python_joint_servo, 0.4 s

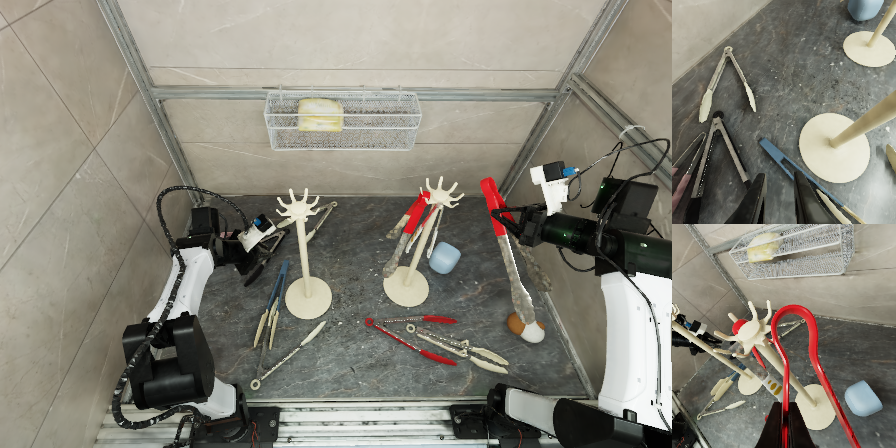R joints -16 72 94 -61 -52 -9, 304 -255 413, 69 62 -38, 51 -78 -36, 6. L joints 10 87 68 -42 41 56, 370 256 183, 47 -59 -66, -82 -57 -7, 21. Camera -115 85 886, 64 -2 -77, -1 -100 1
right.servo_j([-0.271, 1.248, 1.648, -1.064, -0.902, -0.150])
right.gripper.move(0.006)
left.servo_j([0.174, 1.519, 1.184, -0.740, 0.716, 0.975])
left.gripper.move(0.021)

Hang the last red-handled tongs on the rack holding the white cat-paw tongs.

right.servo_j([-0.215, 1.202, 1.551, -0.909, -0.953, -0.100])
right.gripper.move(0.000)
left.servo_j([0.196, 2.114, 1.781, -1.023, 0.551, 1.294])
